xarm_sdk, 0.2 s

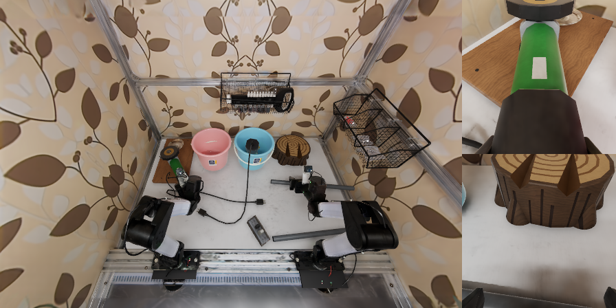R 371 -298 74, 89 2 -46, 3 -100 1, 93. L 354 317 78, 76 46 -46, 53 -84 4, 62. Camera -126 64 888, 63 1 -77, 0 -100 -1
right.set_servo_cartesian([371.3, -298.3, 73.6, 178.7, -62.9, 2.6])
right.set_gripper_position(850)
left.set_servo_cartesian([354.4, 317.4, 78.1, 174.7, -62.7, 36.9])
left.set_gripper_position(564)

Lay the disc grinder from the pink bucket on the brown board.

right.set_servo_cartesian([371.4, -298.3, 73.8, 178.7, -62.9, 2.6])
left.set_servo_cartesian([340.9, 317.3, 59.0, 182.0, -59.1, 30.0])
left.set_gripper_position(515)
